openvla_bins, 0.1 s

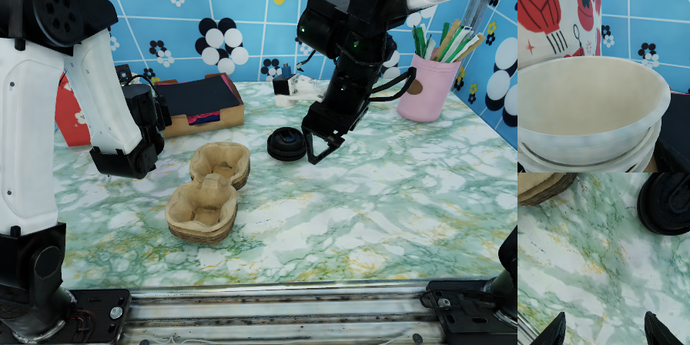R 111 -45 525, -17 68 72, 54 -54 64, 69. L -292 -149 701, -47 -52 72, 88 -32 34, 94. Camera 427, -1 -75 -66

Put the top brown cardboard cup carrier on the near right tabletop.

121 129 126 127 124 125 189 128 128 128 128 128 128 255
